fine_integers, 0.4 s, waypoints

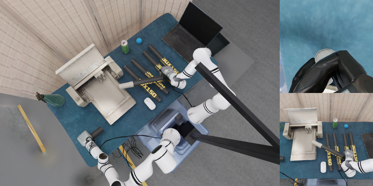R 347 -170 108, -5 60 -80, 82 -43 -38, 48, tips -27 92 121, -37 132 139, -36 83 85, -46 84 66, -63 80 59. L 350 548 87, -13 -13 -98, 98 12 -15, 47, tips 7 91 121, 21 130 144, 23 80 81, 36 84 68, 53 80 60. Camera 188 199 1258, 15 -13 -98, -65 -76 0
34663,-16959,10820,-22290,-11874,-3302,4814,-2671,9226,12095,-3736,13249,13852,-3638,8341,8475,-4625,8428,6598,-6297,8013,5875,34973,54817,8675,-20571,-23359,2912,4704,702,9066,12128,2118,13014,14371,2267,8004,8098,3574,8375,6762,5286,8025,6042

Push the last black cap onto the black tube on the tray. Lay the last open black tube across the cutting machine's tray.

35666,-10339,10646,-20537,-13208,-1858,2404,-2672,9221,12100,-3736,13195,13845,-3633,8341,8465,-4625,8427,6598,-6297,8013,5875,33035,55351,7020,-20983,-24368,5852,2402,707,9050,12146,2118,13009,14370,2266,8005,8097,3574,8375,6762,5286,8025,6042
